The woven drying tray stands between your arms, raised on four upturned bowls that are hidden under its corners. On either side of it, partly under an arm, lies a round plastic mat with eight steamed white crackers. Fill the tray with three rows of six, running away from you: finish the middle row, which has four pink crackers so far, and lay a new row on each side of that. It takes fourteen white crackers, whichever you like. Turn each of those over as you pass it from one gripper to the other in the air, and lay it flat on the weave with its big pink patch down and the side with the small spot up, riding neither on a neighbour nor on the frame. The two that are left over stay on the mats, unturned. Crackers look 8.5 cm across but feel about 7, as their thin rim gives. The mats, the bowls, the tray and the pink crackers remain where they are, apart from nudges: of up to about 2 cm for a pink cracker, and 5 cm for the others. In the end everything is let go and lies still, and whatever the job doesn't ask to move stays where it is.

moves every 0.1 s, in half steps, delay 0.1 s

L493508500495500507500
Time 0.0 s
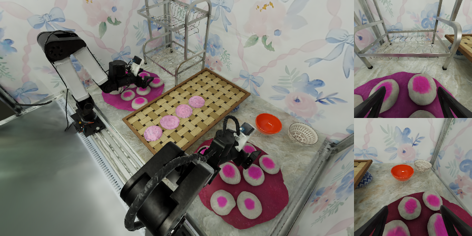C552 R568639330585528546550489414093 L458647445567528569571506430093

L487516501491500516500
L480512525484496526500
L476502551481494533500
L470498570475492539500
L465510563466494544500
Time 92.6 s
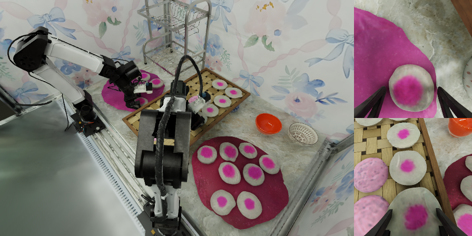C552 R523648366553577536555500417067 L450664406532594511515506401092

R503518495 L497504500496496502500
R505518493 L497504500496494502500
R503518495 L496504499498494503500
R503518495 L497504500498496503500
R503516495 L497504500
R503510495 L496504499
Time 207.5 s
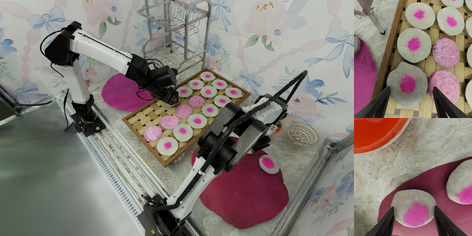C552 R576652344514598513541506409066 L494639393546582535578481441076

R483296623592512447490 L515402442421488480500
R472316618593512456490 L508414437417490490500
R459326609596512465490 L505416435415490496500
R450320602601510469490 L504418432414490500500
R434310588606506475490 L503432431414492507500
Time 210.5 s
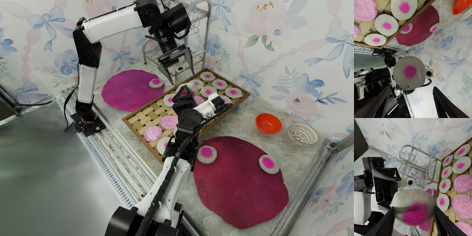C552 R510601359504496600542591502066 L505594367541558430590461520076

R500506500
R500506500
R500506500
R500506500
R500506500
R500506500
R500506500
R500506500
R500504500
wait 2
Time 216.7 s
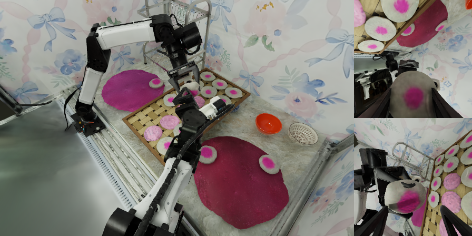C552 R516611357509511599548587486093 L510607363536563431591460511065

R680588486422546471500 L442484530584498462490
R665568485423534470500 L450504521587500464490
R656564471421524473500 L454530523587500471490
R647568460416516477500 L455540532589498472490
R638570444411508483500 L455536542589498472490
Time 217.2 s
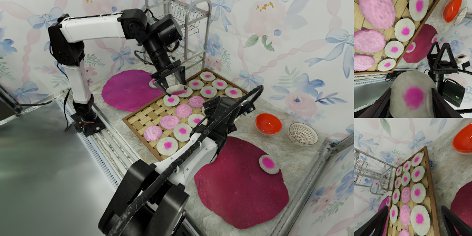C552 R548625357531553579550562439093 L498607363548579462582444486065

R632570432410500488500 L454526543591500469490
R622572415410492495500 L452520547591500469490
R613574401410488502500 L451522551593500470490
R597576385412482513500 L448526559591498472490
R585576374414478520500 L447530563592496475490
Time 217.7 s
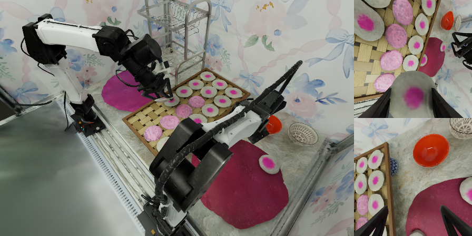C552 R573636346528584546554525420093 L487616363558582496572447454065

R579576362421478527500 L443538565591496479490
R575576357430478533500 L441544566589496482490
R574554379449490523500 L442558564575498495490
R574532403467500511500 L444568561564498504490
R544522431479504505500 L463552559547494507490
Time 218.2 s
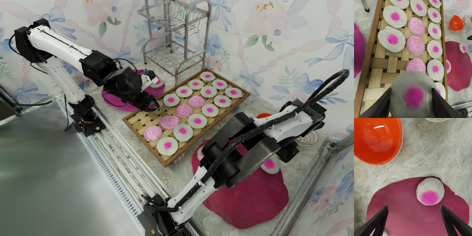C552 R592648326512598517558507419093 L475632368560576526567470432065

R525520451485504504500 L472536556537492507490
R509520467488502503500 L486512547528492503490
R509518474488502503500 L489504539524492500490
R511514478490504500500 L487504535522494501490
R512510479491504499500 L486502534519494501490
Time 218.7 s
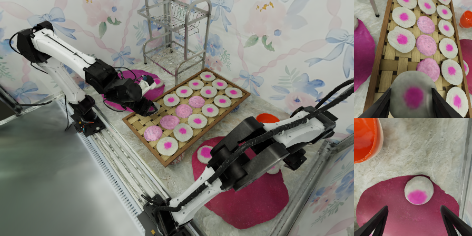C552 R593649323509598515559506419093 L473636371558575532568477431065

R513510482491504499500 L484502533519494501490
R513510482491504499500 L484504533519494501490
R513508482491504499500 L486500530517496500490
R509506484494504498500 L491494523513496499490
R505502489 L495490514508498499490
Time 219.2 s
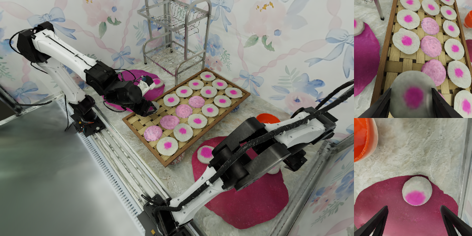C552 R595651321509599512558504419093 L472637374556574537570482430065

R502498497 L497490508
L498494503
hold
hold
hold
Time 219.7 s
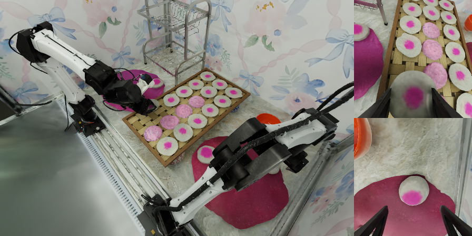C552 R595651321510599511557503418093 L471636375557572540570483431065

hold
hold
hold
R499512502502500504500 L512506511499494502490
R499526502503500507500 L521514525501488506490
R499544502502500511500 L530528537503484510490
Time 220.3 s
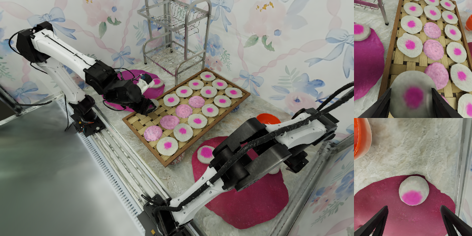C552 R595651321510599511557503418093 L472637377555573542572484432065

R499558502501500516500 L536538536504484515490
R499566502500500517500 L531550525504488518490
R498562503500500514500 L527556517506492519490
R499544504502500511500 L518550506503496517490
R501530506503500507500 L513540502503498512490
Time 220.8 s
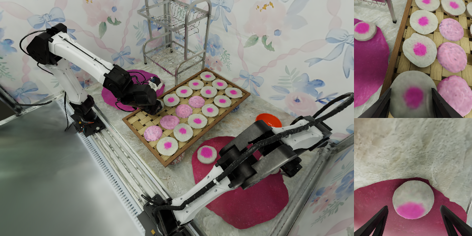C552 R594662320501600507556506418093 L475647383540577549579498439065

R503518507504500505500 L512522497501500506490
R503512507 L512514497
R503508507 L512508497
R499508504 L511506495
R499508504 L511506495
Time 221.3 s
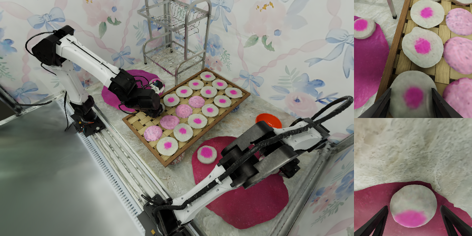C552 R595664320500600507556506418093 L476649383538578550579500439065

R499508504 L510506497
R499508504 L510506497
R500506503 L510506497
R500504503 L508506496
L507502497
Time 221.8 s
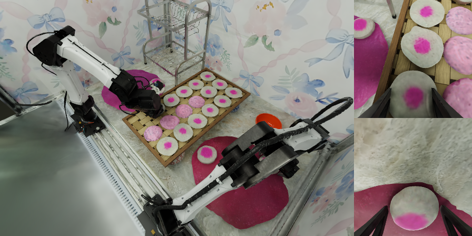C552 R595665321499600509556508418093 L476650383538578550579501439065

L504502498
hold
hold
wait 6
R500500500500498500461 L501500498499500502514
R500500500500500500461 L501500498499500502513
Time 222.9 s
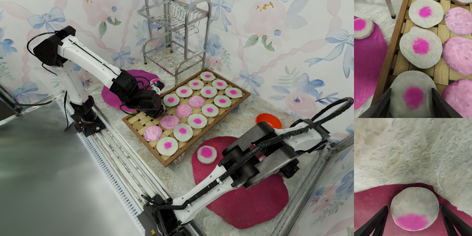C552 R595665321499600509556508418074 L477650383538578550579500439067

R498500499500500500480 L501500498499500502509
R498500499500500500489 L496500499
R498500499500500500490 L493500500
R498500499500500500490 L494500501
R504464508504500491490 L495478494493500495500
R511426515510500480490 L495456487487500488500
R517350552530510455490 L501432474467498481500
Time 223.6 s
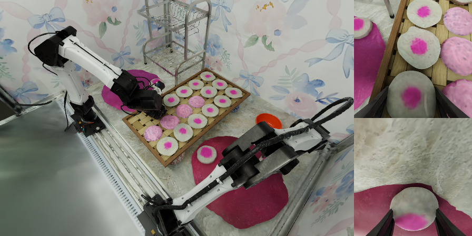C552 R595665321499600510556508418064 L477649382539578548579499438076

R522278582550518430490 L511414464451494480500
R489252612566524424490 L526408457437492482500
R461260630577524427490 L534412453430490487500
R426312624584522444490 L533422450425490495500
R410352615588518460490 L532426449421490500500
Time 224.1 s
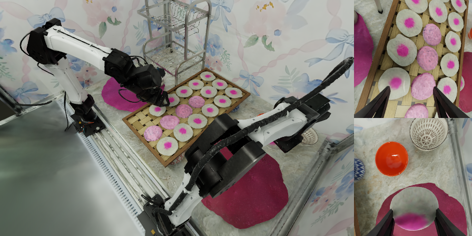C552 R587628337537585538554514417064 L485630377550584522579466449076

R402374602593514473490 L530434448419492506500
R399366597600512478490 L527444448419494511500
R392358590605506484490 L523446447418494515500
R385354582607500488490 L522442449417496517500
R377360569607494498490 L518440451417496519500
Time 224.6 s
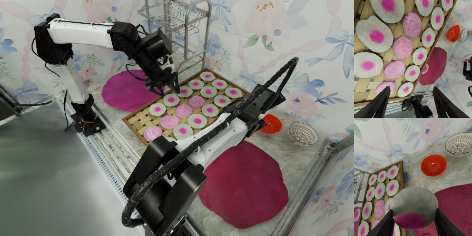C552 R561617353543555571554547430064 L496614372550585485582448477076

R370368557606488507490 L514438453417496519500
R365374544603480514490 L510442455418498522500
R362376532601476521490 L506442457417498524500
R357386518593470525490 L507446466418500525500
R353394506585466529490 L507450470423500526500
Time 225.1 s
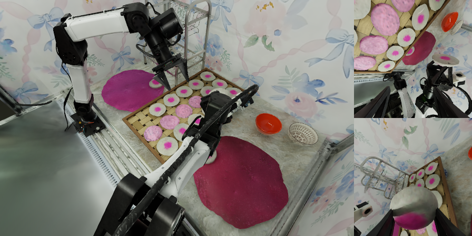C552 R533609361527520594551580468064 L502601370546573450586450506076

R370418496567468526490 L506458477436500521500
R390440488553470523490 L504464481447502516500
R420450485537478514490 L499474477463504510500
R440456484529484508490 L500480476475506507500
R463448486525490503490 L497490476484506506500
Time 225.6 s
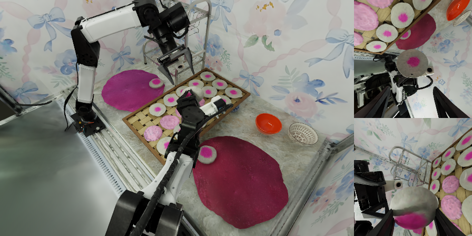C552 R512608362508504600542591493064 L505595369543561433589458519076

R479450488523496499490 L498494482488504503500
R491454489520498500490 L498500486489502505500
R491458489518500498490 L497502488491502506500
R491460489517500500490 L497502488491502506500
R494462488517500500490 L497502488492504504500
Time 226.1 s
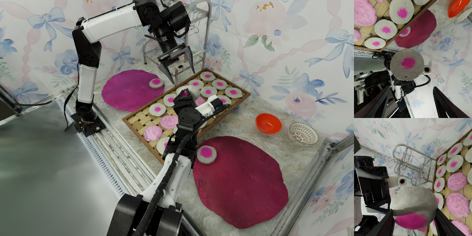C552 R510606361506501600541591497064 L505594369543560432589459520076

R495464489516500499490 L498502489492504504500
R499474494511500498490 L499504492495502504500
R500488497 L499504494
L498500496
hold
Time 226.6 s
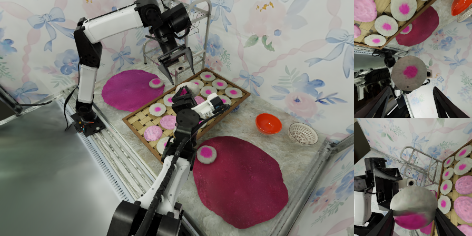C552 R509601360505493600542591504064 L505594368541558430590461520076

R500504500
hold
hold
hold
hold
L500496500
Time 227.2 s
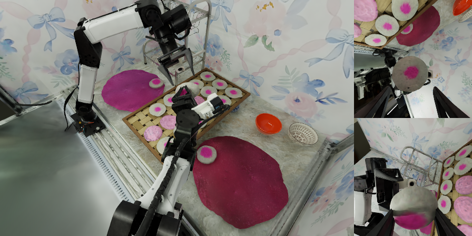C552 R509602360505493600542591504064 L505595367540558429590462520076

L500496500
L500496500
L507504490509506494516
L512512479515514489516
L520528468519518491508
L530546465519520494500
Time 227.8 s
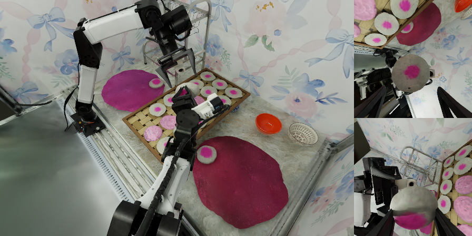C552 R509602360505494600542591504064 L505595363539559429590458514091

L529554477514514500500
L524554487512510504500
L516536499510506503500
L512522504507504500500
L508516506507502500500
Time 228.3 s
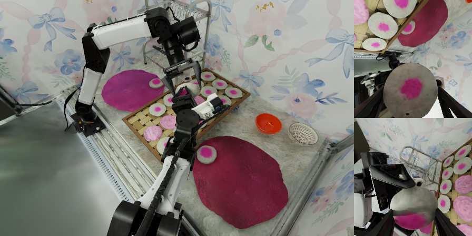C552 R509602360505494600542591503064 L509601358533562428591459506091

L505516506507502500500
L505516506507500500500
L507516505507500500500
L505516506507500500500
L505516506
L505514506
L505512503
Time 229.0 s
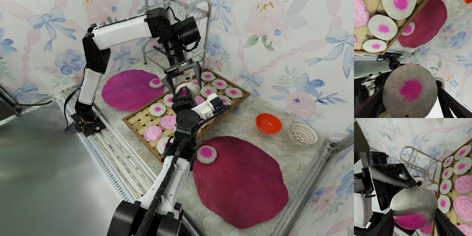C552 R509602360505494600542591503064 L509602359533563430591458505091

L503510502
L503504502
hold
hold
L498496499
